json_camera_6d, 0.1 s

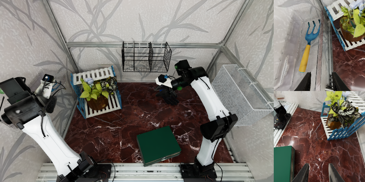R 116 6 718, -83 37 42, -10 -84 53, 35. L -411 40 576, -35 -8 93, 89 27 36, 37. Camera 883, 1 -65 -76
{"right": {"position": [0.116, 0.006, 0.718], "rotation": [-0.548, -0.398, -0.736, -0.105, -0.840, 0.532], "gripper": 0.035}, "left": {"position": [-0.411, 0.040, 0.576], "rotation": [0.282, -0.959, 0.021, 0.893, 0.270, 0.361], "gripper": 0.037}}

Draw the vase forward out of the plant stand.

{"right": {"position": [0.116, 0.006, 0.718], "rotation": [-0.548, -0.398, -0.735, -0.104, -0.840, 0.533], "gripper": 0.034}, "left": {"position": [-0.391, 0.055, 0.603], "rotation": [-0.113, -0.987, -0.116, 0.930, -0.146, 0.336], "gripper": 0.038}}
